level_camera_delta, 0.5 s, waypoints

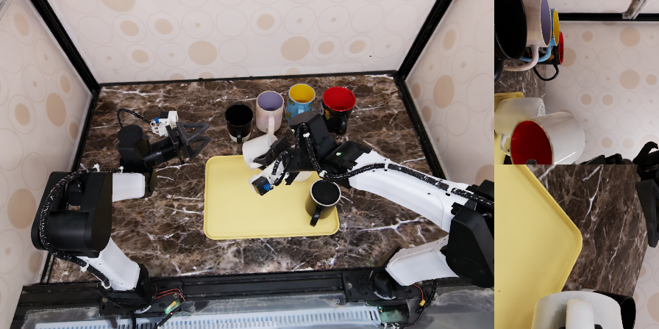R 22 667 395, -72 63 30, -43 -74 52, 15. L -122 652 477, 88 3 48, 2 -100 2, 49. Camera 837, -1 86 51, 100 2 0

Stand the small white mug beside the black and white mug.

R491449567519492551485 L505505504499500500501
